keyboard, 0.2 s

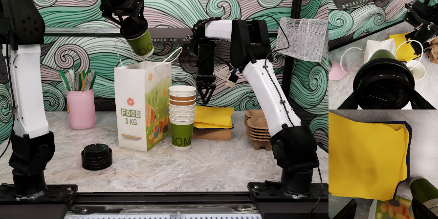R 146 257 1020, 1 100 4, -7 4 -100, 79. L -99 -5 906, 31 68 67, 91 0 -42, 71. Camera 403, 0 28 96, 100 0 0

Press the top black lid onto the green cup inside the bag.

L> d2 f25 w6 k4 j2 x3
